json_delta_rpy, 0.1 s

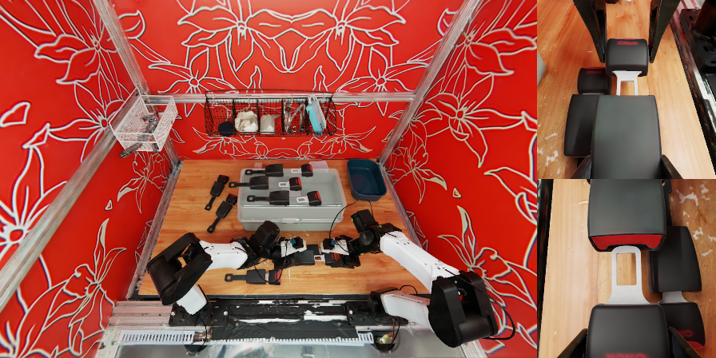R 170 -174 73, -1 56 -83, 100 0 -2, 53. L 170 -44 81, 0 -86 -52, -100 -1 1, 48. Camera -129 66 887, 65 0 -76, 0 -100 0

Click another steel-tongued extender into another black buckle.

{"right": {"grip": 0.12}, "left": {"grip": 0.04}}
